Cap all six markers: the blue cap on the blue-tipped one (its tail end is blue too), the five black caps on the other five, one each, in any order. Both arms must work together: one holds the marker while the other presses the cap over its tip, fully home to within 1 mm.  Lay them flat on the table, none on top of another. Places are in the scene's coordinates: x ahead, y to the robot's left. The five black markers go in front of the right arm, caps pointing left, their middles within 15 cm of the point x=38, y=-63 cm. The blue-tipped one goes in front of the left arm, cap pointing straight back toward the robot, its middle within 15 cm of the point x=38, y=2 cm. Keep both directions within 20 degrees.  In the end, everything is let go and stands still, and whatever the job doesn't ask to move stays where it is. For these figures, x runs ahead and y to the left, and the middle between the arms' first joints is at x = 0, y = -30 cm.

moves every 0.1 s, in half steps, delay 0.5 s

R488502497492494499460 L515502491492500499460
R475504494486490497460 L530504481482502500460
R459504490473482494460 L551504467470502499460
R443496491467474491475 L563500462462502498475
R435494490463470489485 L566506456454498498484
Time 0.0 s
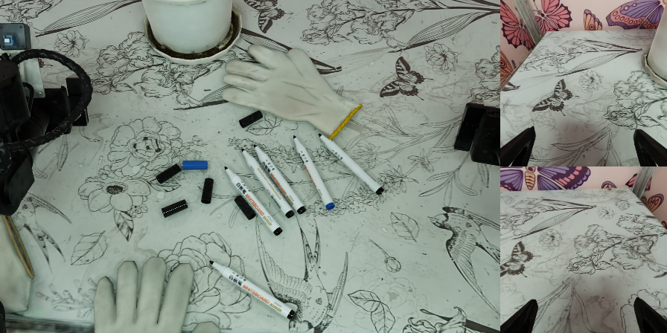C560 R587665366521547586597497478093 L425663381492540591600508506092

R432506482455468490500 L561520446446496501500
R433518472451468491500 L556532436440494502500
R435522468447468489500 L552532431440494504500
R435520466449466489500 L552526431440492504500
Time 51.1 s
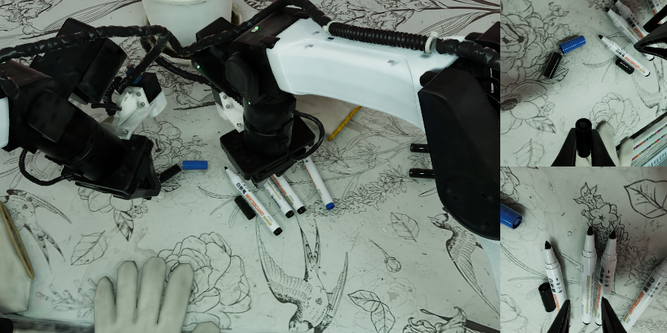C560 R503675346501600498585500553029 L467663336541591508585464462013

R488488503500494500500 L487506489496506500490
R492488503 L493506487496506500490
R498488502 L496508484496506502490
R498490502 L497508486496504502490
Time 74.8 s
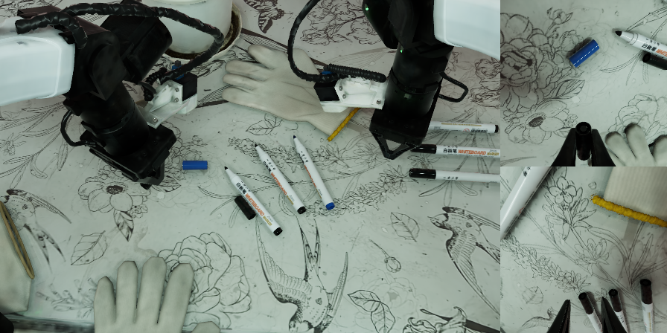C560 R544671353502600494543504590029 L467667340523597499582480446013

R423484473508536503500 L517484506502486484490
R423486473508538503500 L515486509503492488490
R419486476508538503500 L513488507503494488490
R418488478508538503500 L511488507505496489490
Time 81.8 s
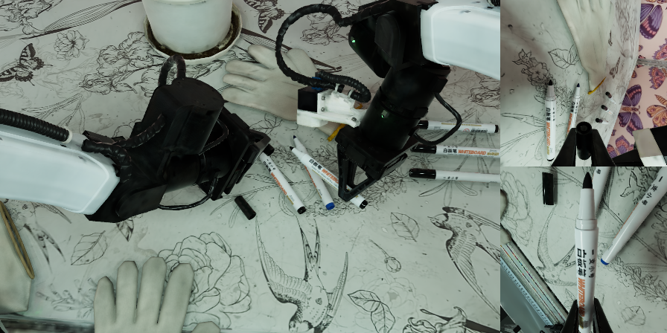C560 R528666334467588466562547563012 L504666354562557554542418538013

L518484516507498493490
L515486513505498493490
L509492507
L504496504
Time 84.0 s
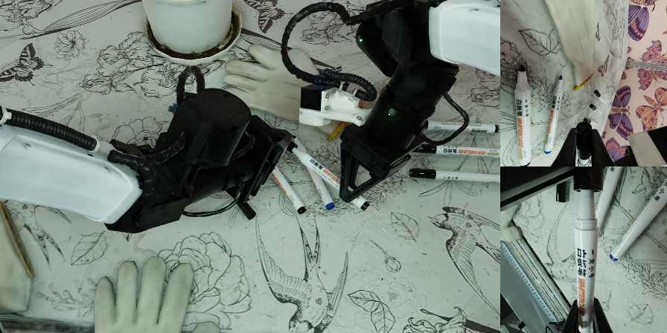C560 R528663333464586464561551561012 L511663353563551559536414536013

L503502494
L501502494
L501502494
L501502494
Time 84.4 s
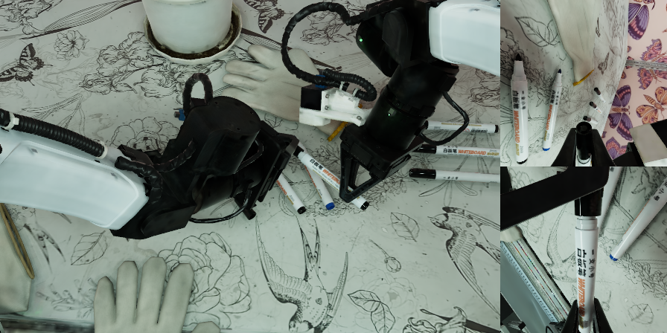C560 R528663333464586465561551561013 L513663351562551559536414536013

L502502496
L502502496
L502502496
L502500496
L502500496
hold
R488498517507500505490 L512498483498510498490
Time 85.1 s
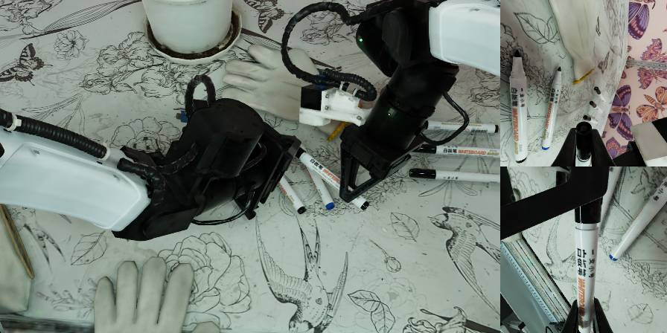C560 R528663333464586465561550561012 L513663351562551559536414537013

R477494532515502513490 L525496469495518494490
R466492547522502518490 L536494456495524492490
R456488562528502523490 L549490441493532491490
R445482576535502529490 L557488428491540487490
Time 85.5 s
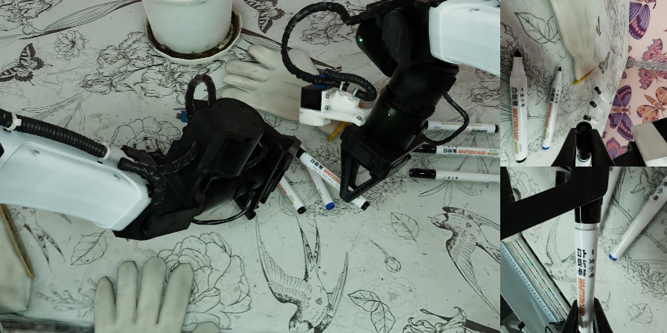C560 R528663333464586465561550561012 L513663351562552559536414537013

R434476591541500534490 L568484413489546485490
R436476588541500534490 L564486416489546485490
R438476590541502534490 L565486418489546485490
R454484569531502525490 L548490437491534489490
R468490547520502518490 L534494459493524493490
R481494530513502511490 L520496474496516496490
R493498511504500504490 L505500491498506498490
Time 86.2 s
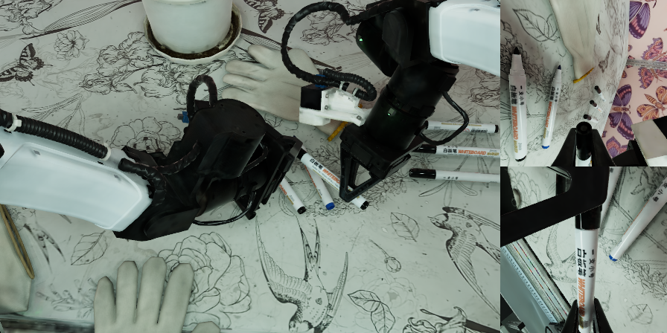C560 R528663333464586465561550561013 L513663351562552559536414537013

R500498500500500500490 L500500498500502500490
R505500491496500496490 L492502505500498502490
R504500496 L492502505500498502516
R504500496 L492502505500498502516
R504500496 L492502505500498502513
R502498496 L492500505
R502498496 L494500505
R502498496 L494498505
R502498496 L490494501
R502498496 L485490495
R513500507500496498490 L479484486498500504500
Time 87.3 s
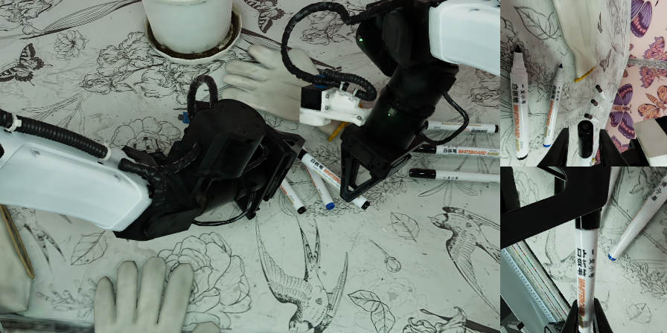C560 R529663333465587465561550562012 L513663350562552558537415537028

R526502518504492498490 L472480479495500511500
R544504538510486495490 L466490477488502519500
R557510551511480493490 L466504475481504528500
R566516556513476491490 L468514477477504532500
R569520554511472489490 L472516477475506533500
R571520550511470489490 L467522475473508535500
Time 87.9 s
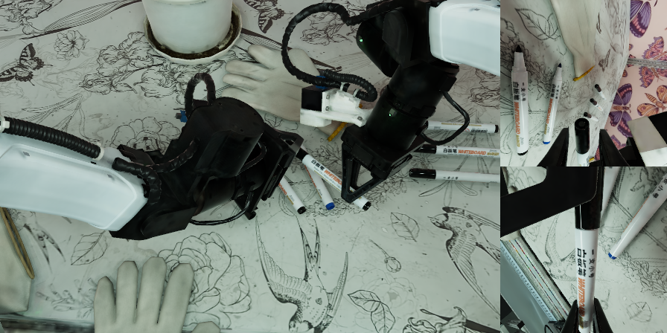C560 R530663333466587465560549563012 L512660349562553558537415537028

R571518552513470489490 L466526475471508535500
R571520550513470489490 L462526478471508535500
R571520552511470489490 L462530480473508537500
R571520554511470489490 L462536478472508539500
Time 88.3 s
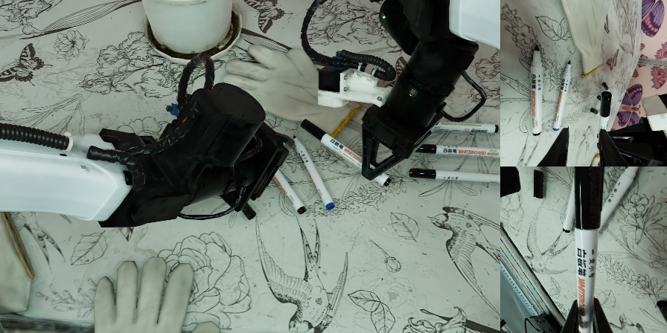C560 R539663342471591470556542571012 L509660347556564552547424544028

R571522554511470489490 L462544478472508541500
R571522552511470489490 L460548478470508541500
R571522552511470489490 L458548478470508541500
R569522554511470489490 L458544478470508539500
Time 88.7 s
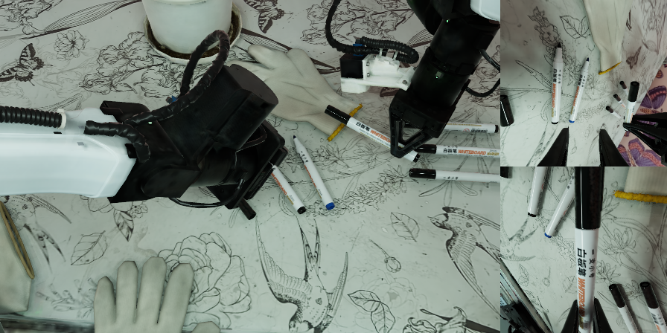C560 R549664351478595476549532581012 L506660344548577542558436551028

R570522556513470491490 L460542478470508539500
R570522558513470491490 L460542476470508539500
R570524560513470491490 L460542476470508539500
R568526562515470491490 L460542476470508539500
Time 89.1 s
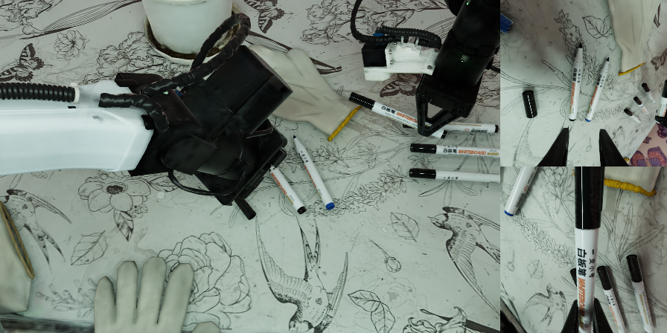C560 R560665361486597481539523589012 L503663343536588531568452555028

R562526558513472491490 L460540478471508537500
R549524546511478491490 L462534481475508533500
R540526542509482493490 L466530483479506528500
R533528535507484493490 L468524485480504524500
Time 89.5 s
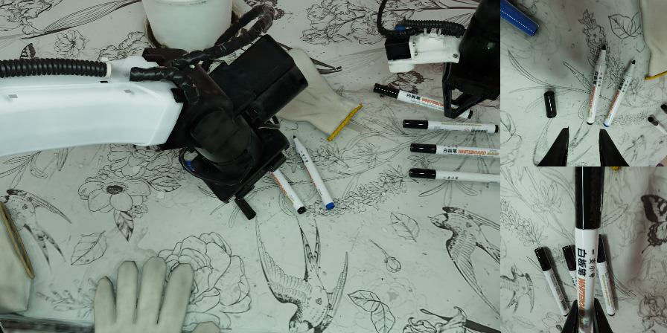C560 R570666369492599487528515595012 L501667341523595519576470558028

R529530533508486495490 L473522487484504522500
R527530530506488495490 L475522486484504520500
R525528526506492497490 L475522488486502517500
R520526522504494498490 L477520488487502515500
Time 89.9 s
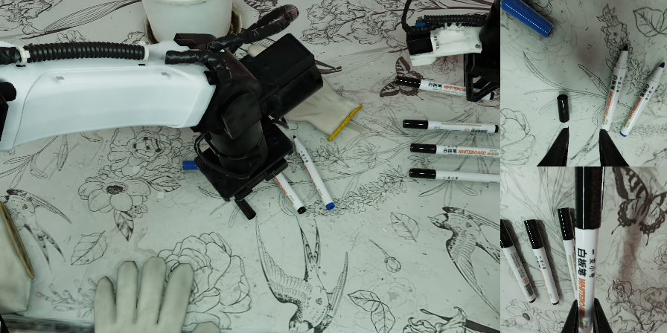C560 R578667375496600493518508598012 L499670340512599510580484558028

R514528519504494498490 L477518488487502515500
R512532517504494498490 L477518490489502515500
R509538515504494498490 L479518492489502515500
R509540509 L477518492489502515500
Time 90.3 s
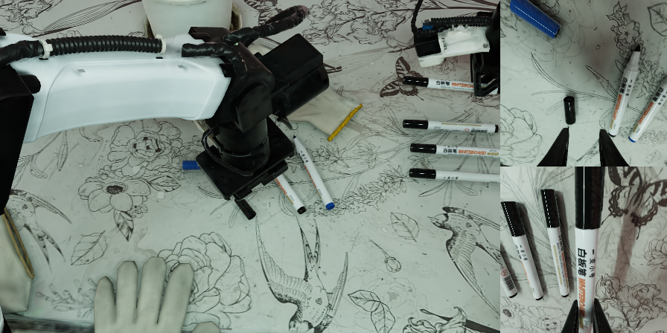C560 R582669378498600496512504599012 L499671340507600506581491557028

R506538503 L479516492489502513500
R506534501 L479514492491502513500
R506530501 L479514490491502511500
R506530499 L479514492491500511500
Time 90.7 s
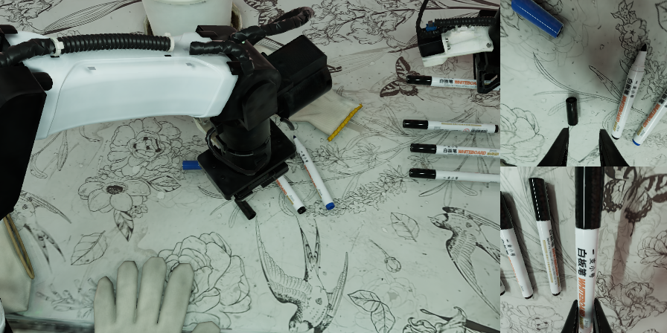C560 R583670381499600499509501600012 L499672339505600504582494557028

R506530497 L481514492493500509500
R506530497 L485508495495500507500
R506528495 L494502497
R504518498
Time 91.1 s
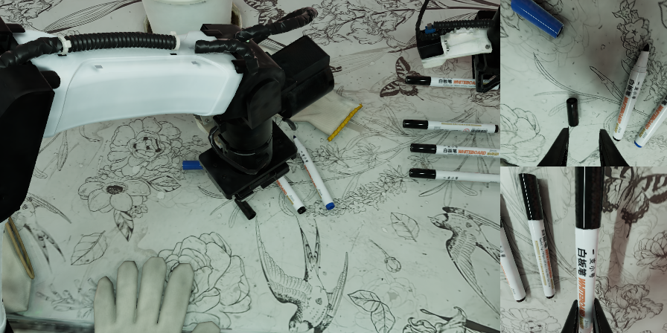C560 R583671381499600501507499600012 L498673339503600502582496557028

R502506500
hold
hold
hold
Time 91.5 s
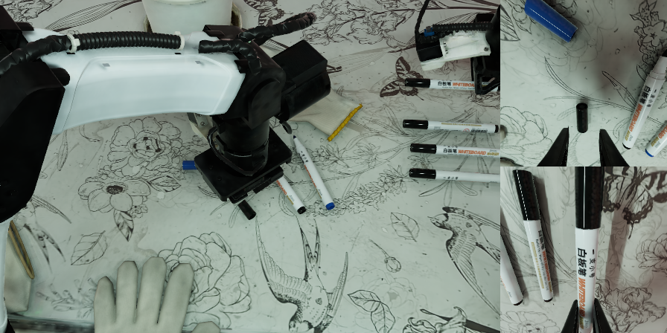C560 R583674381499600499508501600012 L496674338499600499582501557028

hold
R500508500 L500512500500494500500
R500520500 L500524500500488500500
R500528500 L500534500500488500500
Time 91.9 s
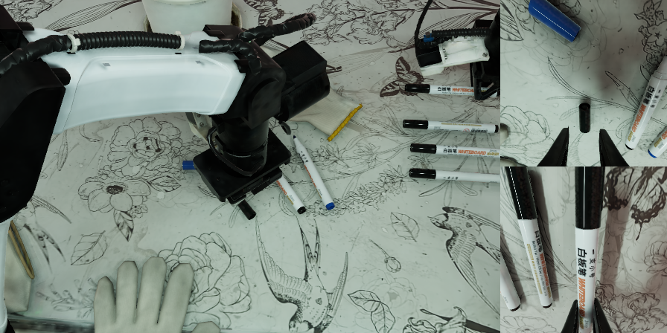C560 R584675381500600499508501600012 L496674338499600499582502557028

R500530500 L498540498502490500500
R500528502 L496542496500492500500
R500524502 L496540496
R500522498 L496534498
R500520496 L494530497
R500518496500500498524 L494526497
R500514498500500498524 L494522497
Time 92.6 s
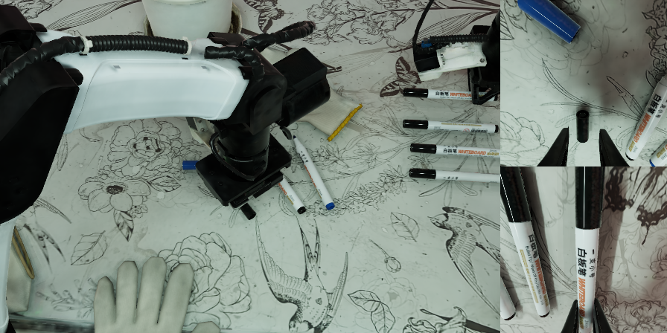C560 R584678381500600499508501600012 L496679338499600498581502559028

R500506500500500500519 L494522497
R498500500 L493522495
R498484502 L491520495500496500485
R499468506 L493518495500496500485
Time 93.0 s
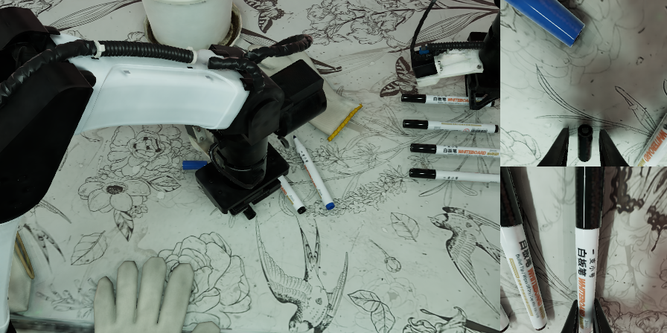C560 R584681380500600499508501600016 L496682338499600499581502559028

R497442506500504500500 L491514495500496502480
R493420509500508500500 L491512493498496502487
R471424491498518500500 L491498493498496502488
R449432475496524500500 L491484493498496502488
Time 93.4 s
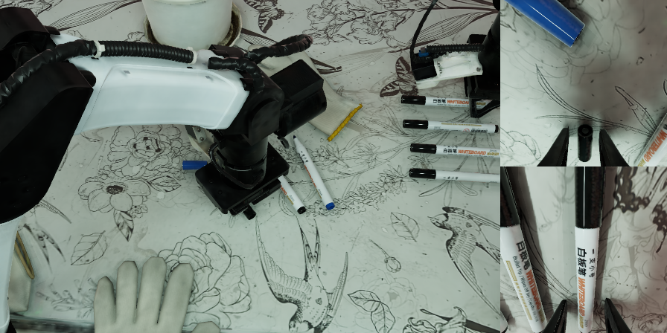C560 R584681380500600499508501600035 L496682339500600499581500559021

R428452459496530500493 L491462495502496498488
R411454456500532500493 L491440495505496493490
R409460454502534500500 L492426501516494480490
R416466460504536500500 L492420505527492467490
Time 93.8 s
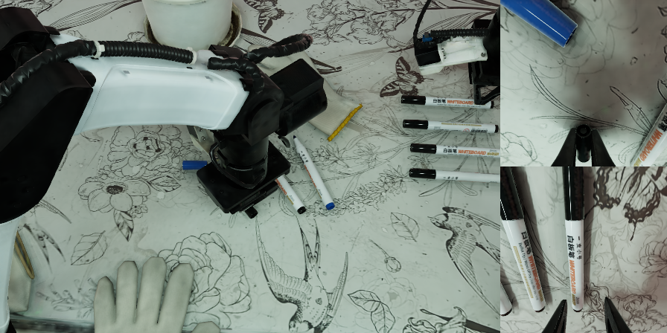C560 R584674383500600501510499599035 L496682339500600500581500559013

R420472465506538499500 L480432506532492461490
R421476469508538499500 L479446514536490458490
R417476472510538501500 L480458522538490456490
R417474474510538501500 L483460528540490454490
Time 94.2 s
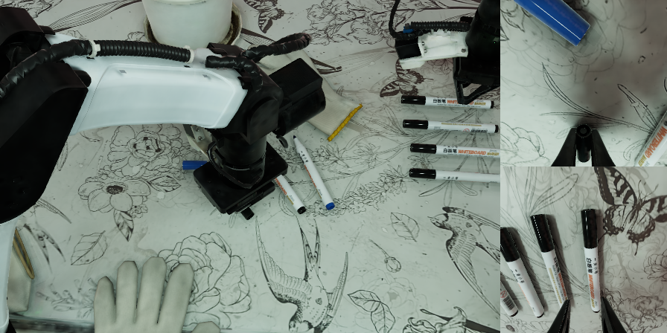C560 R572671377500600496522504597029 L495678338501600500581499559013

R417474474512540501500 L483462532544492452490
R417474474512540501500 L483460536546494451490
R415476472510540501500 L485460536546496451490
R415474474510540501500 L487458535544496452490
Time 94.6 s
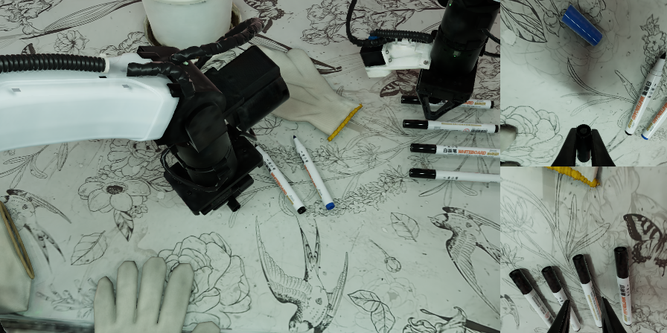C560 R560671370501600494536505593029 L489670336517598512577479560013

R417476474510540503500 L497460530538498458490
R419476470510540503500 L507460527533500465490
R419476470510540503500 L516464523526502473490
R417474470510540503500 L518468518520504480490
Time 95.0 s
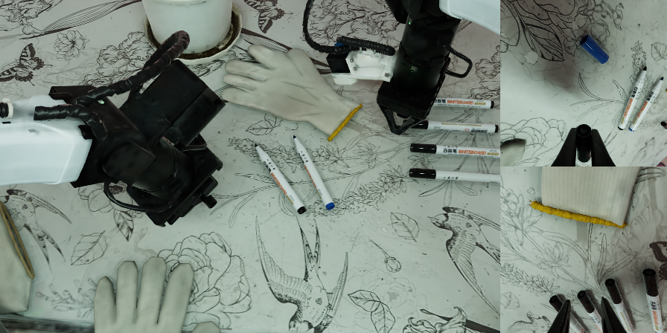C560 R548671364502600494550504586029 L482669337533590529568456559013

R415476470510538503500 L515472515515504485490
R417476470508540503500 L513476511513502487490
R419478472508540503500 L511478509511502489490
R423478477508538503500 L509480507511502489490
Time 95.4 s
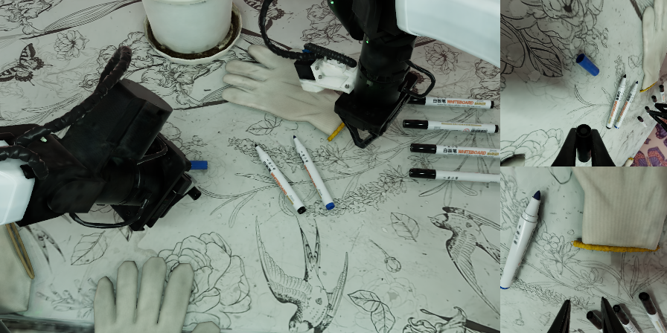C560 R536672359502600495563503578029 L479667340544581539559441555013

R438480486509530505500 L509482507511502491490
R447486489506526503500 L507488505507500493490
R455494490504524504500 L504494504
R455496492504520504500
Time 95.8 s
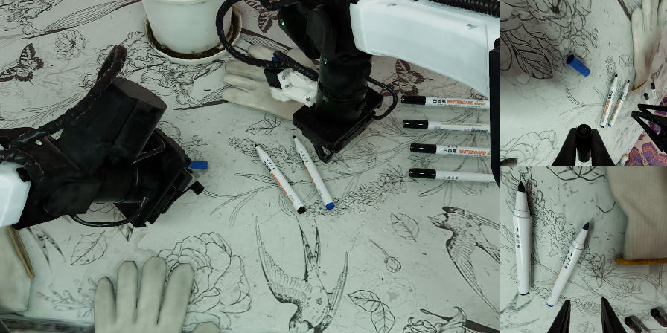C560 R523672352503600495574501567029 L480666340547579541558438553013

R459498492504516504500
R463498495504514504500
R468496501504512504500
R472500505504510504500
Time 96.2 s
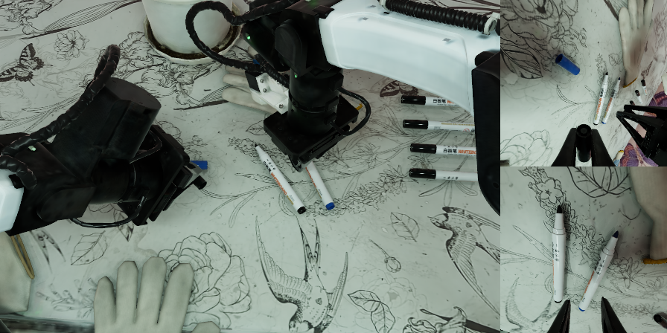C560 R516671349502600497582500558029 L481663341550575544556433550013

R474504504504510504500
R476508504504508504500
R476510502506508503500
R478506502504506504500
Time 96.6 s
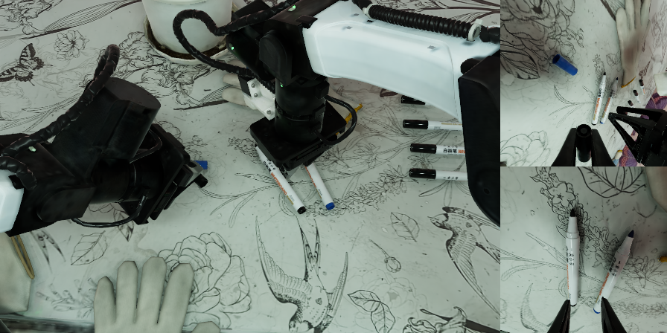C560 R513672347502600497585500553029 L481663341550574544555433550013

R482504500504504504500
R486504497
R488502497
R490502497
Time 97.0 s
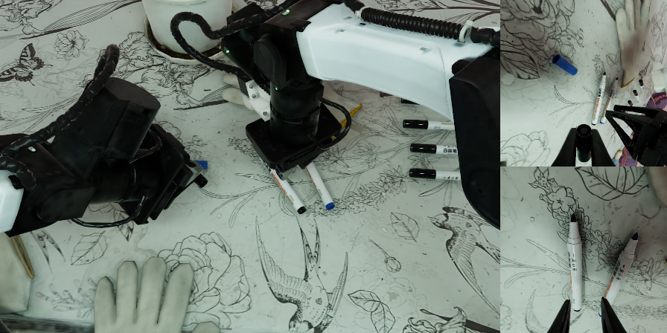C560 R512673348502600497587500549029 L481663341550574544555433550013

R489502495
R492502497
R494502497
hold
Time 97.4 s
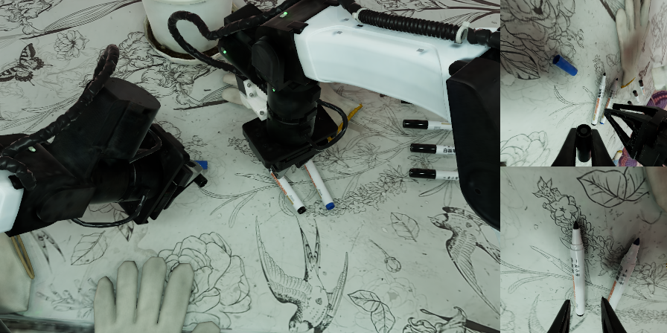C560 R511673348501600498588500548029 L481663342550574544555433550013

hold
hold
hold
R502510502500496500500
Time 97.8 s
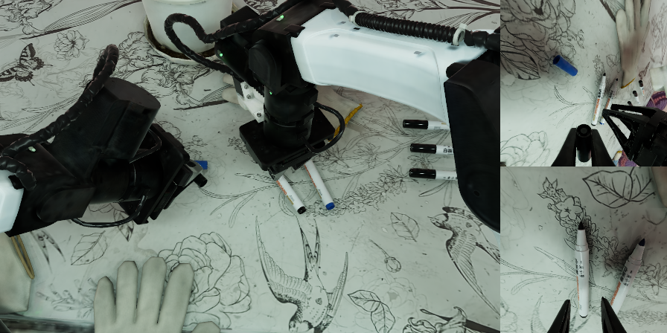C560 R509673348500600499588500548029 L481663342550574544555433550013

R502522502500492500500
R502530502500492500500
R500536504500494500500
R498534504
R499532506
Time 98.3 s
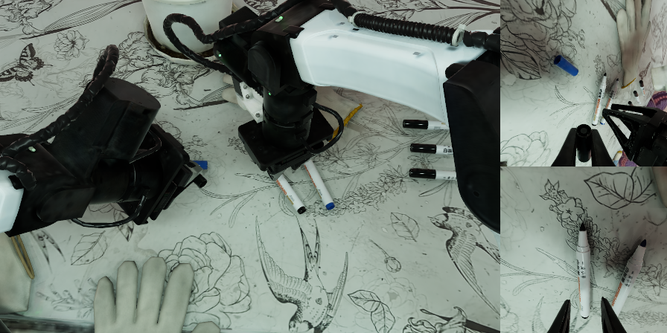C560 R509674348500600499588500548029 L481664342550575544555433550013

R500526504
R500522504
R502518502
R504520502
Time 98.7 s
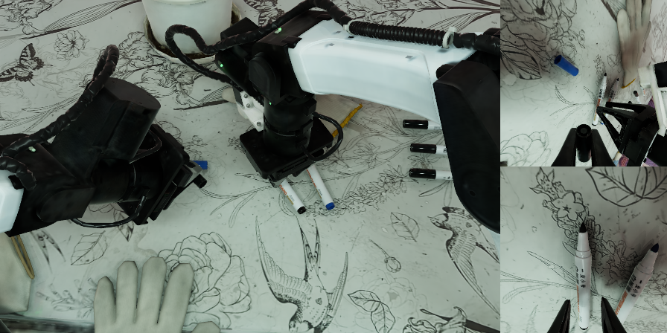C560 R510679347501600498587500549029 L481664341550575544555433550013

R506520499
R506520499
R504516500498496498484
R504514500498496498484
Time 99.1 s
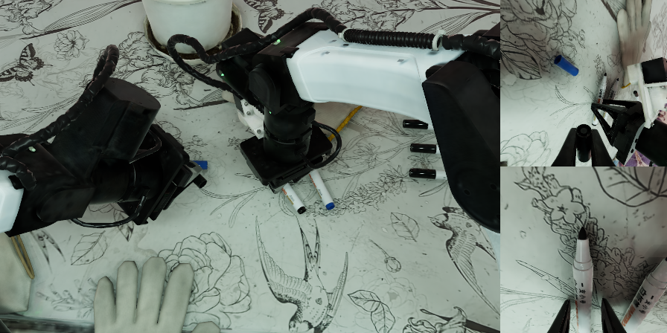C560 R510681347501600498587500549029 L481664341550575544555433550013

R504512502498496498480
R504508502498496498487
R504496502498496498489
R504482502498496498489
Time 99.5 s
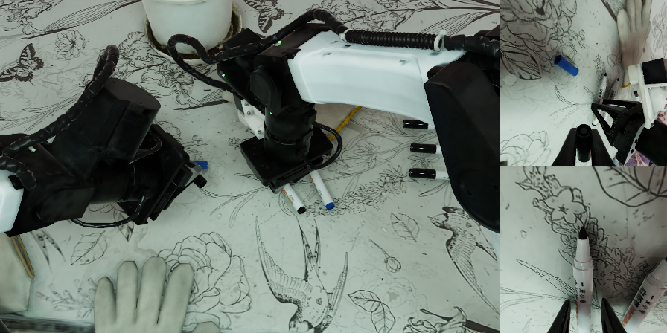C560 R510681347500600499587501549021 L481664341550575544555433550013

R504460500496496500489 L509498509504500498490
R504436500494494505490 L520498518505500493490
R508422499488488517490 L539498534511498489490
R514416495483482528490 L557500549514498483490
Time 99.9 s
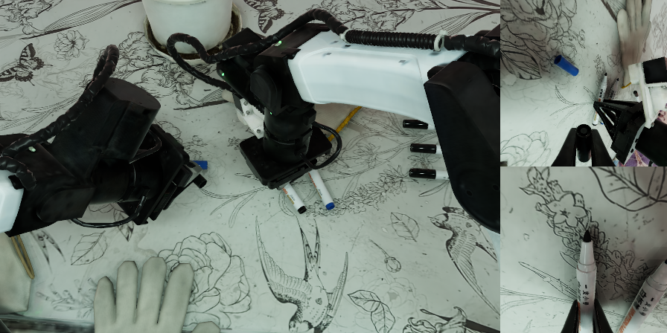C560 R509681347500600500587500550012 L481664341550575544555433550013

R527416485477480536490 L570494556518498478490
R532418481478478542490 L578482563522498474490
R533430471478474544490 L584470562525498471490
R532446461478474540490 L584462560525496469490
R524460462479476534490 L573458551523496472490
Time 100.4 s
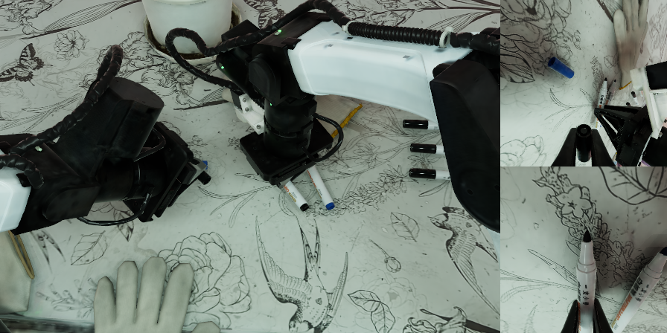C560 R511677346498600493585506553012 L483665344551573546554432549013

R519464466483478532490 L564458544522496476490
R513464473487482529490 L558464537518496480490
R514462475489486527490 L553470531516498482490
R512462479492488523490 L545474528513498485490
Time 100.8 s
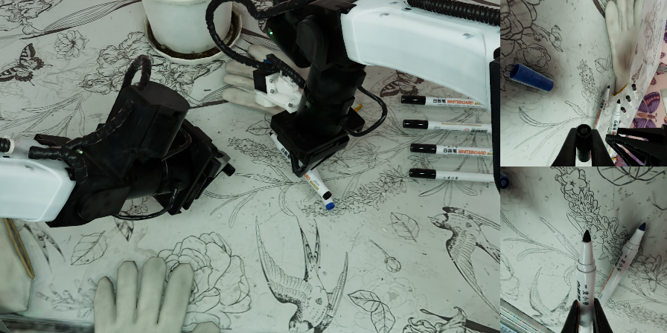C560 R517669345482597482578525557012 L492668350556566550548425545013

R510462481494490521490 L538476524511498487490
R506464483496492518490 L534476523511498487490
R509464485494492519490 L534480519509498489490
R511466485494494519490 L534482519507500491490
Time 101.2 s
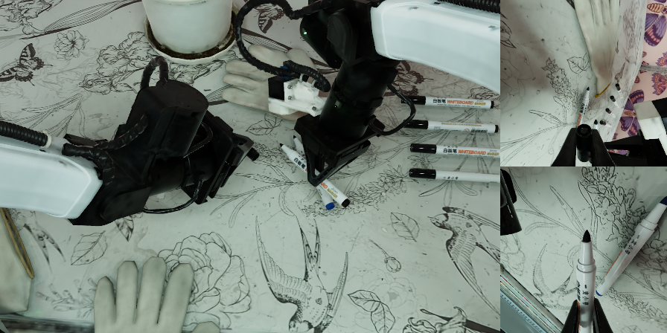C560 R521669341474592472571538560012 L499666354560559555542419541013

R513466485494494519490 L536484519505500493490
R509468485495496515490 L532482517505500493490
R503468488497496512490 L525486512505500493490
R499468490499496510490 L519490510504500496490
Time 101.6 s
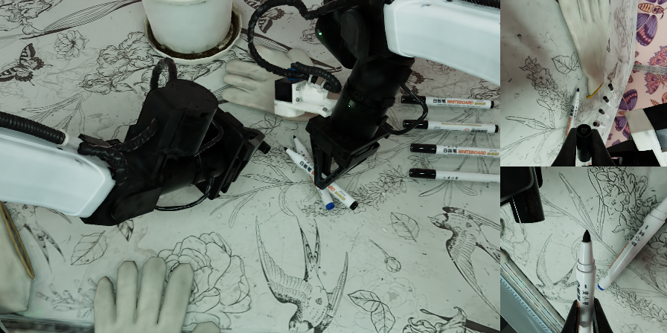C560 R522668340470590468566543561012 L502665355561555557539417539013

R499468490499498510490 L517492508
R499468492499498510490 L517492508
R499468492499500510490 L517492508
R499472494499500508490 L515492509
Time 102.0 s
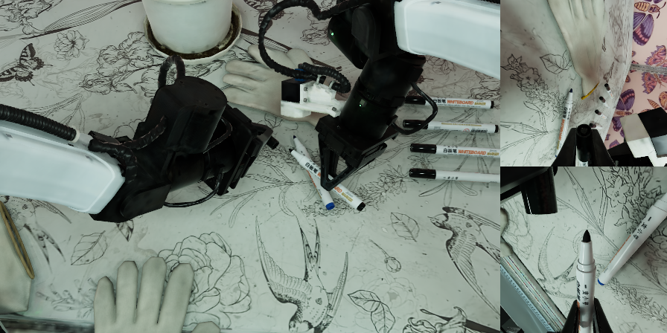C560 R524668339468588465564547561012 L504664356562554557539416538013

R500480498 L509492507
R498490500 L504494504
R498498502
R498500504
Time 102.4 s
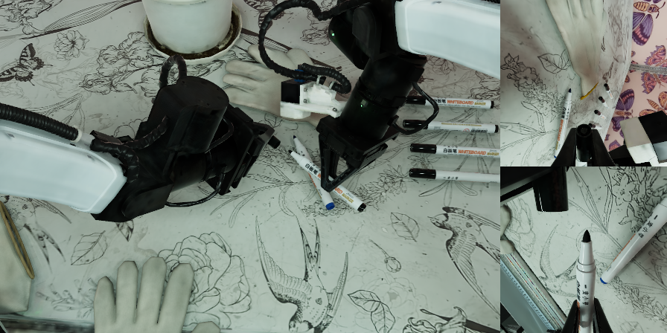C560 R523666338467587464562549561012 L505664357562554557538416538013

R499500506
R499500506
R499500506
R500502504
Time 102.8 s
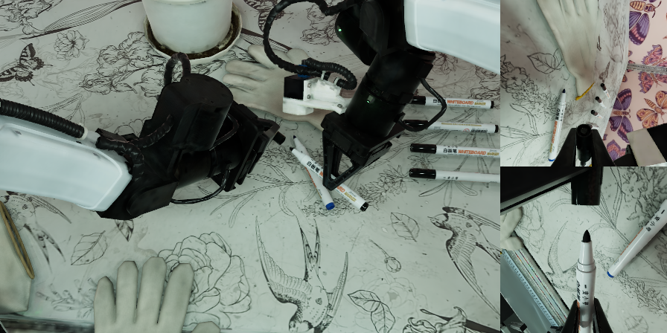C560 R524664337465586464561551561012 L506663358563552558537415537013

hold
hold
hold
hold
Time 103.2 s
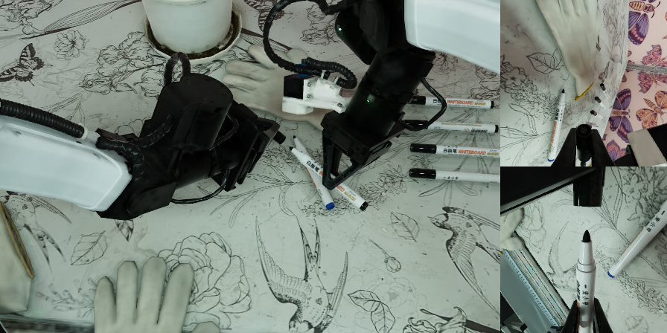C560 R523663338464586464561551561012 L506663358563552558537415537013

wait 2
L502500498
L504498498
L505500493
L507500491
L509502487
L513502487
L516502482
L520502480
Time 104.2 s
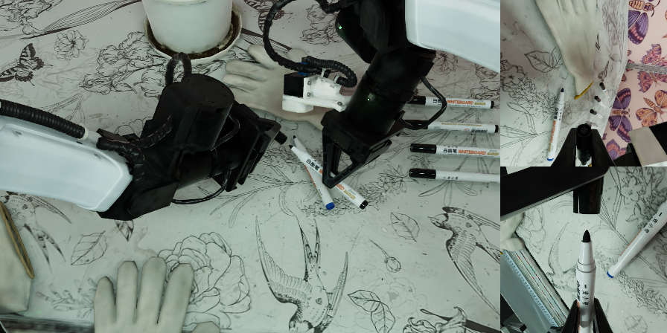C560 R523663338464586464561551561012 L507663357563552558537414536013

L516500482
L515500485
L513500485
L513500485
